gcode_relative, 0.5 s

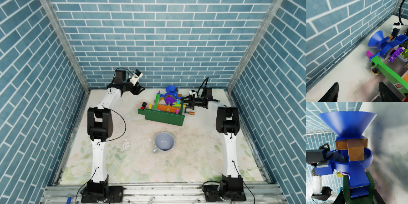R 571 -160 63, 21 96 -18, -9 -17 -98, 34. L 604 132 186, 57 -65 -51, -75 -66 1, 63. Camera -126 62 903, 64 -1 -77, -1 -100 1

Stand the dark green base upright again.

T1 G91 G1 X-19.9 Y3.2 Z27.6 A-1.9 B-9.2 C0.0 S16.3
